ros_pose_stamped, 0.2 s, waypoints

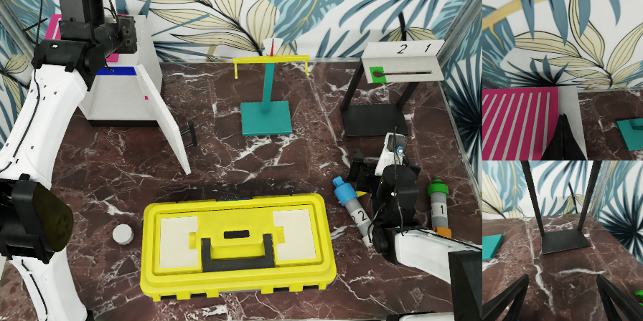R 384 -322 90, 91 -19 -38, -20 -98 3, 95. L 601 243 278, 85 -4 -53, -5 -100 0, 0. Camera -3 -2 843, 45 0 -89, -1 -100 0
right_pose: {position: {x: 0.3841, y: -0.3218, z: 0.0898}, orientation: {x: 0.827, y: -0.073, z: 0.554, w: 0.068}}
right_gripper: {position: 0.0946}
left_pose: {position: {x: 0.6006, y: 0.2427, z: 0.2778}, orientation: {x: 0.874, y: -0.019, z: 0.485, w: 0.013}}
left_gripper: {position: 0.0000}

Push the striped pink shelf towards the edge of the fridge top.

right_pose: {position: {x: 0.3842, y: -0.3218, z: 0.0899}, orientation: {x: 0.827, y: -0.074, z: 0.554, w: 0.068}}
left_pose: {position: {x: 0.5992, y: 0.2367, z: 0.2485}, orientation: {x: 0.889, y: -0.026, z: 0.457, w: 0.017}}
